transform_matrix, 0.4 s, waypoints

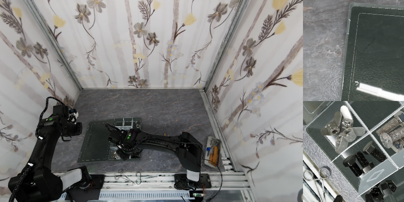R 126 78 114, 7 28 -96, 79 -60 -12, 22. L 238 365 162, 32 5 -95, 16 -99 0, 20. Camera -130 -74 887, 64 0 -77, -1 -100 0
right matrix: 0.612 0.788 0.067 0.126 0.746 -0.604 0.282 0.078 0.262 -0.122 -0.957 0.114; gripper: 0.022
left matrix: 0.933 0.160 0.321 0.238 0.151 -0.987 0.052 0.365 0.325 0.000 -0.946 0.162; gripper: 0.020

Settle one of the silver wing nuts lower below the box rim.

right matrix: 0.422 0.874 0.241 0.135 0.701 -0.484 0.524 0.026 0.574 -0.052 -0.817 0.132
